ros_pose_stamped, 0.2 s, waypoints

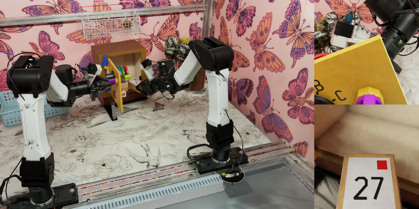R 445 -132 131, 80 48 -36, 51 -86 0, 48. L 360 22 209, 14 -99 -1, -91 -12 -40, 8. Camera -685 148 715, 82 -26 -51, -30 -95 0
right_pose: {position: {x: 0.4450, y: -0.1318, z: 0.1307}, orientation: {x: -0.796, y: -0.219, z: -0.543, w: 0.152}}
right_gripper: {position: 0.0475}
left_pose: {position: {x: 0.3595, y: 0.0217, z: 0.2091}, orientation: {x: 0.429, y: -0.566, z: 0.614, w: 0.346}}
left_gripper: {position: 0.0083}

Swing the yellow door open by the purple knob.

right_pose: {position: {x: 0.4521, y: -0.1250, z: 0.1290}, orientation: {x: -0.799, y: -0.213, z: -0.541, w: 0.155}}
right_gripper: {position: 0.0042}
left_pose: {position: {x: 0.3602, y: 0.0244, z: 0.2073}, orientation: {x: 0.406, y: -0.579, z: 0.610, w: 0.358}}
left_gripper: {position: 0.0000}
